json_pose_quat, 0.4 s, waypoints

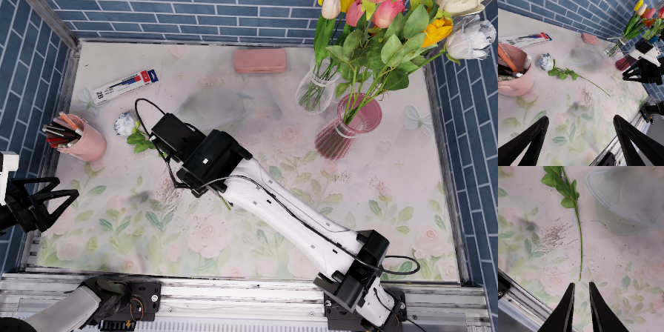R 290 91 158, 18 19 -97, 70 -72 -1, 20. L 236 380 196, 59 -59 -54, -35 -80 49, 92. Camera 146 -9 747, 26 0 -96, 3 -100 1
{"right": {"position": [0.290, 0.091, 0.158], "rotation": [0.055, -0.919, -0.372, -0.120], "gripper": 0.020}, "left": {"position": [0.236, 0.380, 0.196], "rotation": [0.310, 0.876, -0.071, 0.363], "gripper": 0.092}}

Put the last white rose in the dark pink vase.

{"right": {"position": [0.328, 0.123, 0.018], "rotation": [0.040, -0.915, -0.389, -0.098]}}
